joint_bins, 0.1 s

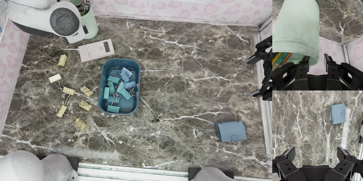R joints 1 -40 -1 -153 0 113 44, 335 -305 313, 1 1 -100, -100 -2 -1, 85. L joints 41 22 -44 -128 110 146 12, 632 318 157, 64 36 -67, -49 87 -1, 28. Camera 147 -3 754, 28 2 -96, 8 -100 0

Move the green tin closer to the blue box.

128 128 128 128 128 128 128 255 128 128 128 128 128 128 128 1
